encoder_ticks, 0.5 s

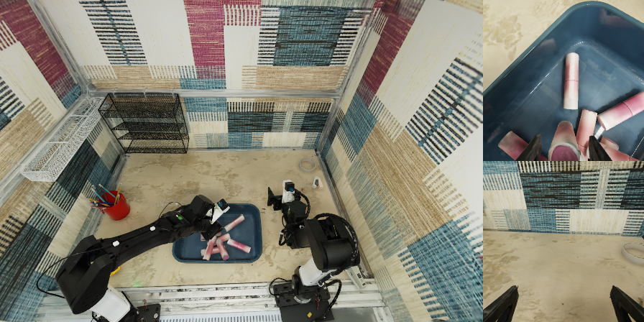R joints -1 88 14 69 -2 2, 376 -305 131, 99 2 -12, 2 -100 -4, 94. L joints -48 94 60 -21 6 10, 264 -15 95, 29 -49 -82, -86 -50 0, 47. Camera -116 -48 911, 65 -10 -75, -14 -99 2
2042,3052,2203,2829,2021,2068,94,1496,3118,2734,1805,2118,2164,47

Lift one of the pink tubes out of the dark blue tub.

2042,3052,2203,2829,2021,2068,94,1496,3118,2734,1805,2118,2164,0
